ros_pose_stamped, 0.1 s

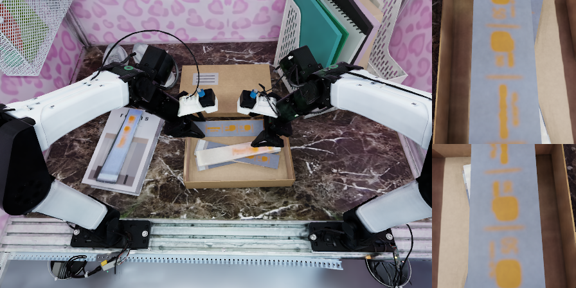R 247 -70 137, 0 64 -77, 100 -1 0, 89. L 248 73 144, -1 -65 -76, -100 1 0, 44. Camera -119 1 713, 49 5 -87, 2 -100 -4
right_pose: {position: {x: 0.2474, y: -0.0703, z: 0.1371}, orientation: {x: -0.668, y: -0.662, z: -0.242, w: 0.241}}
right_gripper: {position: 0.0890}
left_pose: {position: {x: 0.2480, y: 0.0725, z: 0.1442}, orientation: {x: 0.659, y: -0.668, z: 0.243, w: 0.246}}
left_gripper: {position: 0.0441}

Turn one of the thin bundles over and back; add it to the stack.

right_pose: {position: {x: 0.2473, y: -0.0702, z: 0.1372}, orientation: {x: -0.667, y: -0.662, z: -0.242, w: 0.241}}
right_gripper: {position: 0.0847}
left_pose: {position: {x: 0.2482, y: 0.0724, z: 0.1442}, orientation: {x: 0.659, y: -0.668, z: 0.244, w: 0.246}}
left_gripper: {position: 0.0396}
